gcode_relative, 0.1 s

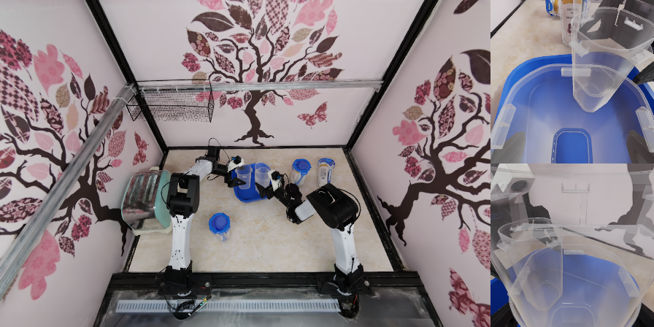R 435 -28 104, 79 61 -7, 62 -79 0, 92. L 472 80 89, 5 -88 -46, -100 -7 2, 92. Camera -124 50 910, 63 2 -77, 0 -100 -2

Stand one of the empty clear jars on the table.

T2 G91 G1 X0.0 Y0.0 Z0.0 A0.0 B0.0 C0.0 S52.1
